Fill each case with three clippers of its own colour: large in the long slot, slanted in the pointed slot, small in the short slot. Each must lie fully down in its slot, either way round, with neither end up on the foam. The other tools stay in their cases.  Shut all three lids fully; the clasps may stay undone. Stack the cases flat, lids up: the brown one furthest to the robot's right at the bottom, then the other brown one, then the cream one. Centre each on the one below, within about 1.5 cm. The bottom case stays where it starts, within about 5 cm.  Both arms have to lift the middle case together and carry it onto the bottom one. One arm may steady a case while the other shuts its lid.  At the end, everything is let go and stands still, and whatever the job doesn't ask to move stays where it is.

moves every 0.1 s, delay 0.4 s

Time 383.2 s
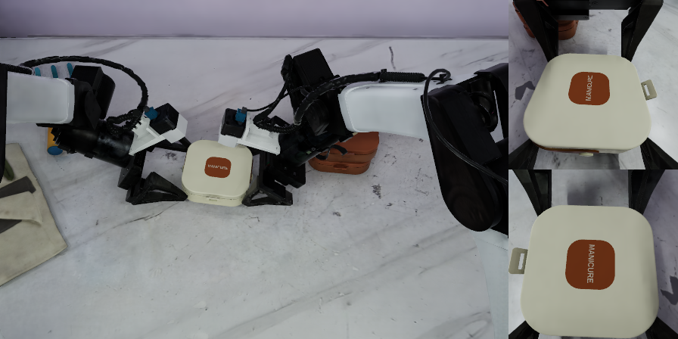C553 R495675374434575501504502600093 L473673375585553496497497400093

R498427503507493514500 L523458506504501497500
R502433504507493514500 L529471511504501497500
R506437506507493513500 L533482516504502497500
R500444504508493513500 L527489514503502498500
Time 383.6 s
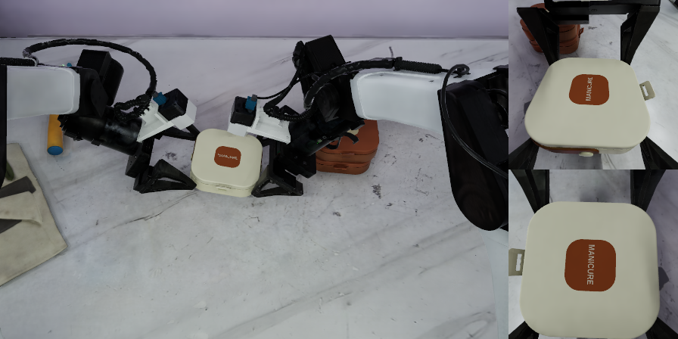C553 R499670376435576500504503600093 L477666376585552496497498400093

R499453505507493513500 L527494514504502498500
R498461502505493513500 L525499510503501499500
R497465502505492512500 L525499510503501499500
R495467503505493513500 L523497511503501499500
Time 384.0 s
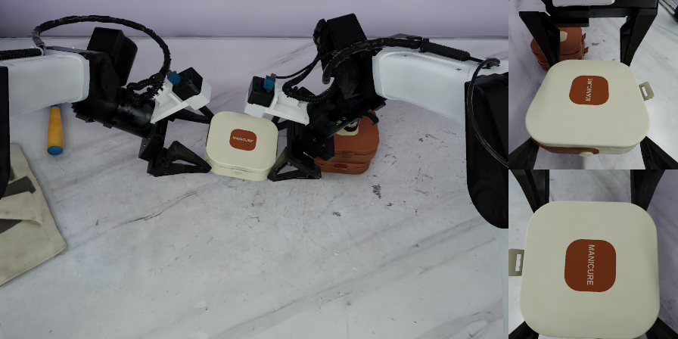C553 R504663378434575500504503600093 L483659378586551497497498400093

R492469504505493513500 L520498511504501499500
R490471503504493513500 L518499509504502499500
R488473503504493512500 L516500508504502499500
R488474504504494512500 L516500508504502500500
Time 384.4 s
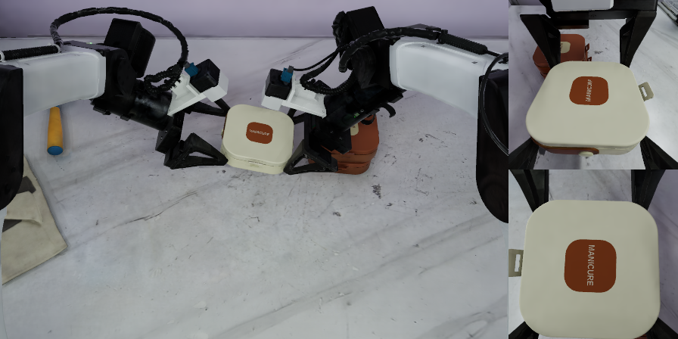C553 R511662380435576501505503600093 L490657381586550496496499400093

R488476503503494512500 L516500506504502500500
R488477503503494512500 L517500506505502500500
R487476503503494512500 L515499505505502499500
R485476502503495512500 L514499505505502499500
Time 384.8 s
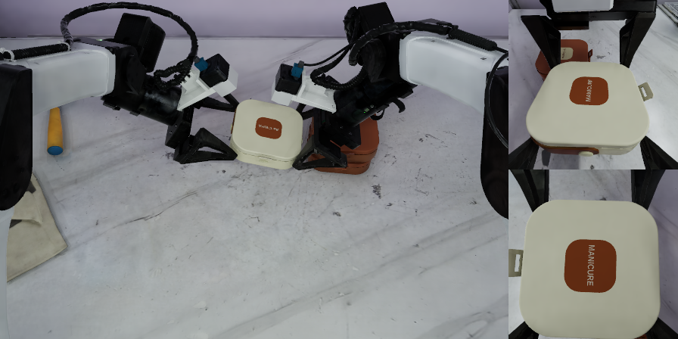C553 R514661381435576501505503600093 L493657383587550496496499400093

R484474502504495512500 L512500504505503499500
R483474501504495512500 L511500504505503499500
R483474501504495512500 L511500504505503499500
R482474501504495512500 L510500503504502499500
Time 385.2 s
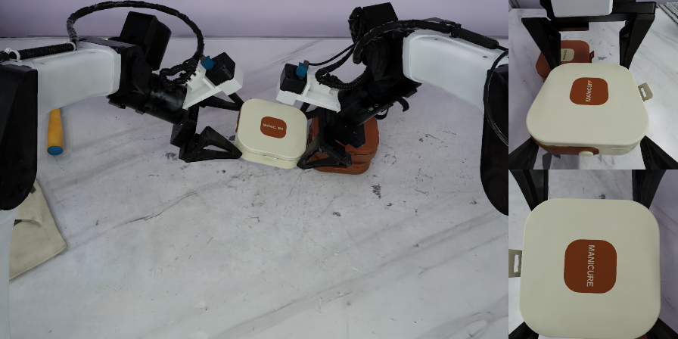C553 R516662382435576500505503600093 L494657383586550496496499400093

R482474501504495512500 L510500503504502499500
R482474500504495512500 L510500503504502499500
R482474500504495512500 L510500503505502499500
R482474500504495512500 L510500503505502499500
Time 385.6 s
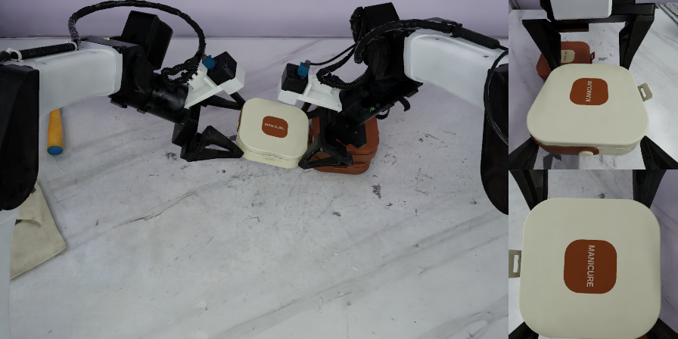C553 R516662382435576501505503600093 L495657383587550496496499400093

R482474501504495512500 L510500503505502499500
R482474500504495512500 L510500503505502499500
R491473502503494512500 L519501507504502500500
R500472503503493512500 L528502511503501500500
R510472507503494512500 L539502515
R516474507502494512500 L545504515
R517475507501494513500 L546506515501501501500
R517475508501494513500 L547507514
R516475508501494513500 L545509511499501502500
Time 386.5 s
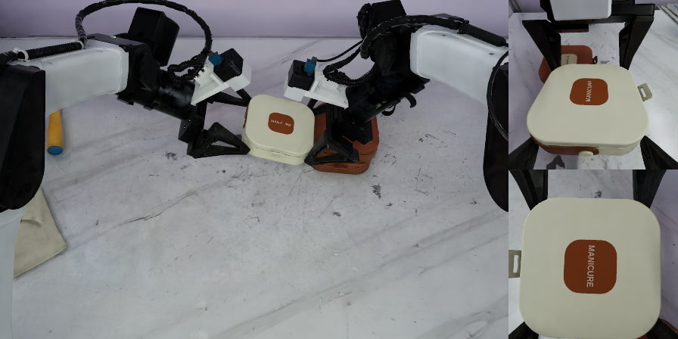C553 R520661384435576501505502600093 L499656385587549496495500400093

R516475508501494513500 L544511507497501503500
R514476509502495514500 L544512507498502503500
R512478509502496514500 L542513506498502502500
R501479504502496514500 L531513501498502502500
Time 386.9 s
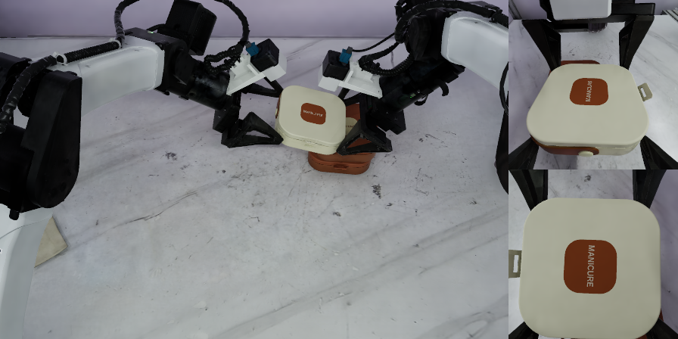C553 R533661389436577502506502600093 L511656390587549495494500400093

R491486503503495514500 L524515499500502501500
R485491502504496513500 L518516499502501501500
R483495504505496513500 L518515501504502500500
R483494503505496513500 L517516499504502500500
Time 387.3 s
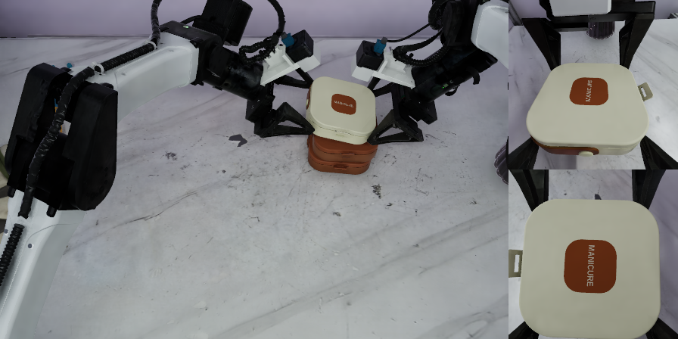C553 R545661394436576503507502600093 L523657395587549495494501400093

R483493501504496513500 L516517497502502500500
R482491499503496513500 L515515494
R481490499502496513500 L514515493
R481490498501496513500 L513517492500502501500
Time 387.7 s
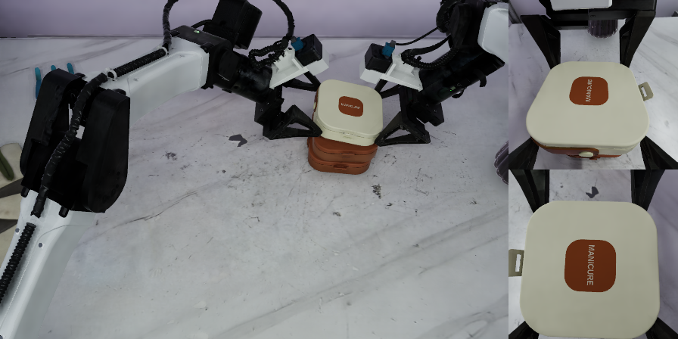C553 R547663395435576504507501600093 L525660396587549495494501400093

R481491497501496513500 L513519491
R481492497501496512500 L513520490
R481492497501496512500 L513520490
R481491497501496512500 L513518490
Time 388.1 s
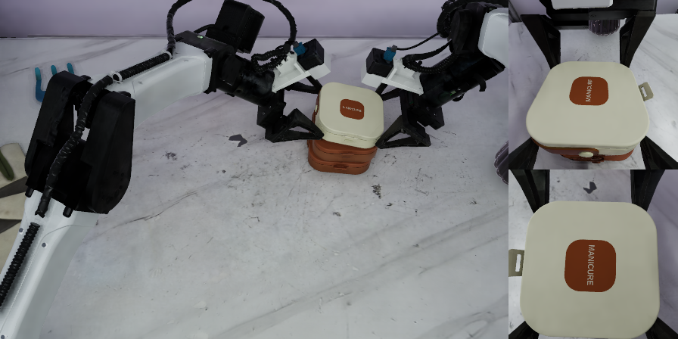C553 R548665396435576505507500600093 L526662397587549496494502400094

R481491497500497512500 L513514490
R481491497500497511500 L514512490500503500500
R481491497500497511500 L514511490500503500500
R481491497500497511500 L514510490500503500500
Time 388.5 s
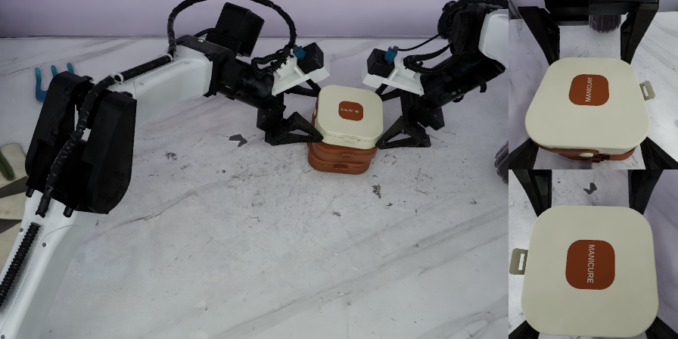C553 R548666396434575505506499600094 L526663397587549496494502400094

R481491497500497511500 L514510490500503500500
R481491497500497511500 L514510490500503500500
R481490497500497511500 L514510490500503500500
R490495497500498508500 L505512494499501502500
R498499497499499504500 L496515498498499503500
R505497496498499503500 L488512499496499504500
R511494495496499503500 L480509499495499504500
R515493497497500502500 L478498501497499502500
R516492498497501502500 L477487503499499500500
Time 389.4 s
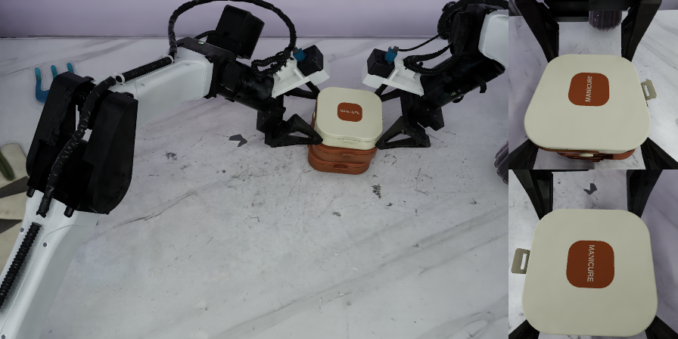C553 R548666396434575505506500600094 L526665397586550496495501400094

R514481493497501500500 L481473503500499501500
R510470488496500498500 L486458502
R505457470496506495500 L478442490503498501500
R504447454496512493500 L468429479505498500500
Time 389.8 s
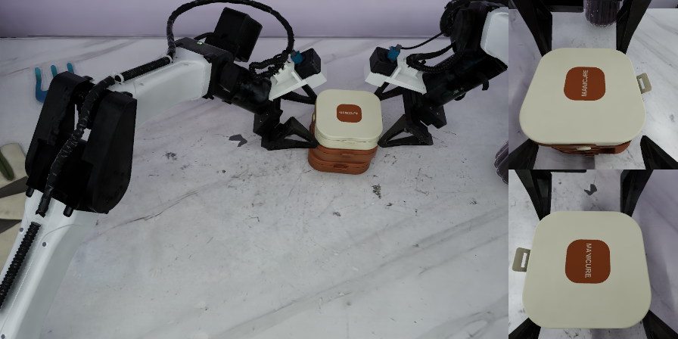C553 R549665396433574505505499600094 L524666395586551493494497400094

R506449445496517491500 L461437472505497500500
R505453453500520490500 L461451475506497500500
R505473473500515492500 L469477489504497501500
R506492487498511494500 L479495501503497501500
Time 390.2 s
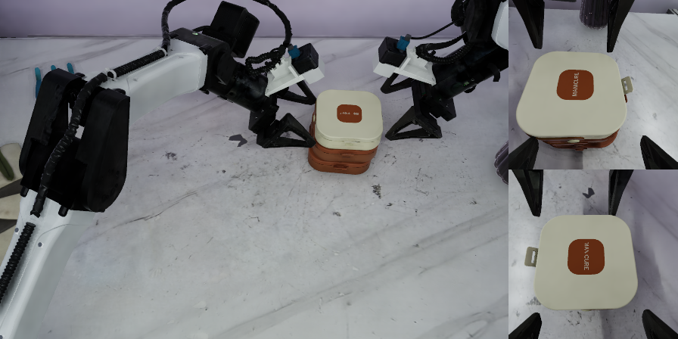C553 R551660394434575505508501600094 L522660391585552490493493401094

R507502499497507496500 L486502508503497502500
R507505497497504497500 L487502508503498502500
R505503495497503498500 L488500509503498501500
R505503494497502498500 L488500509503497501500
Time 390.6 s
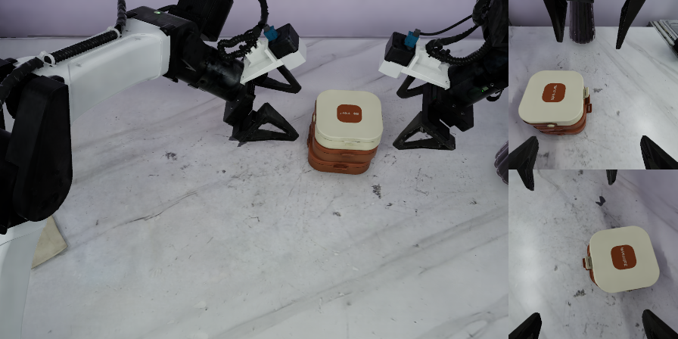C553 R550645379441579514522499598094 L514645381586551491493495400094

R505503494497502498500 L488499509503497501500
R505502494497501498500 L488500509503497501500
R505502494497501498500 L488500509503497501500
R505502493497501498500 L488499509503497501500
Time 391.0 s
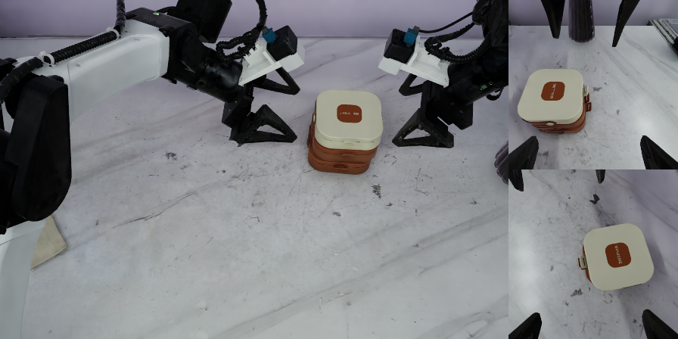C553 R551646381442580516525499597094 L514645381585551491492496400094

R505502493497501498500 L488499509503497501500
R505502493497501498500 L488499509503497501500
R505502493497501498500 L488499509503497501500
R505502493497501498500 L488499509503497501500
R504502494497501498500 L490498509503497501500
R504501495497501499500 L493497507503498501500
R503500496 L497496504503499501500
R502499497 L499496502
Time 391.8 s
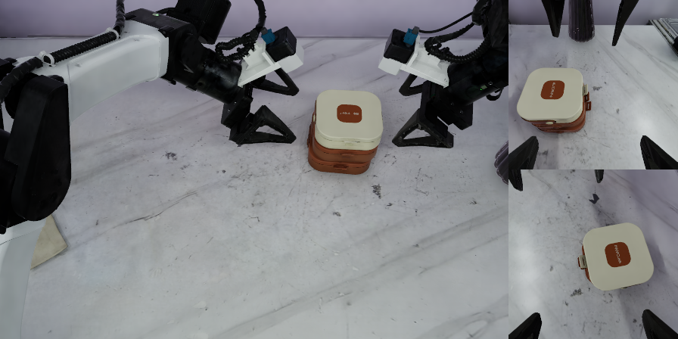C553 R551646381442580516525499597094 L513646381585551491493495400094

R502499497 L499496501
R502499498 L499496501
R502499498 L500496501
R501499498 L500496501
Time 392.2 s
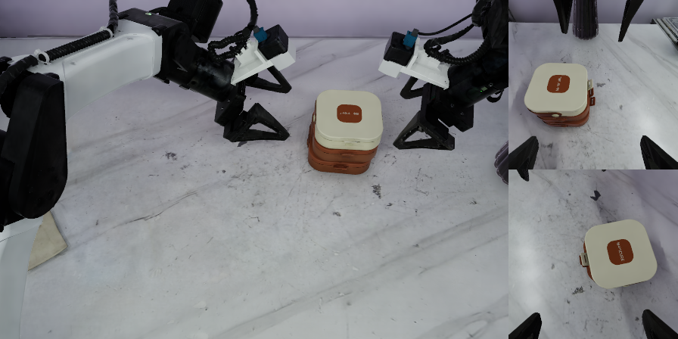C553 R551646380443581515526500597094 L511646383586551493494496400094

R501499498 L499496501
R502499498 L499496502
R502499498 L499496502
R502499498 L500496501
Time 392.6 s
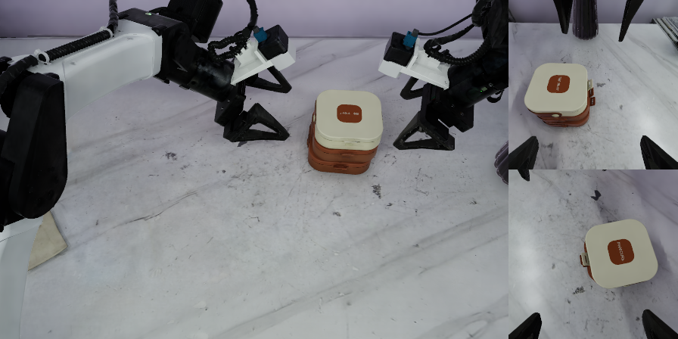C553 R551646380443581515526501597094 L511646383586551493494496400094

R502499498 L499496501
R502499498 L499496501
R502499498 L499496502
R501499498 L500496501
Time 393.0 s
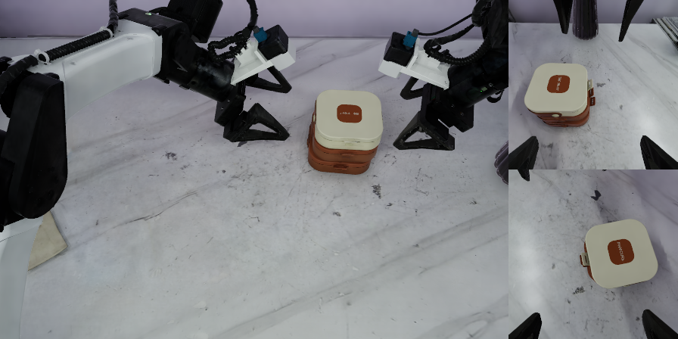C553 R551646380443581515526501597094 L511646383586551493494496400094

R501499498 L500496501
R501499498 L499496501
R501499499 L499496502
R501499499 L499496502
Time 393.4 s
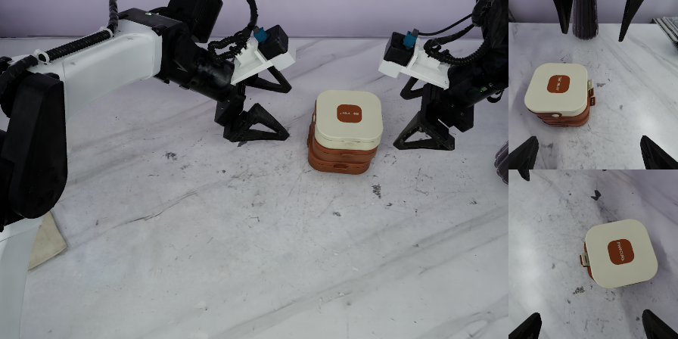C553 R551646380443581515526501597094 L511646383586551493494496400094

R501499499 L500496501
done
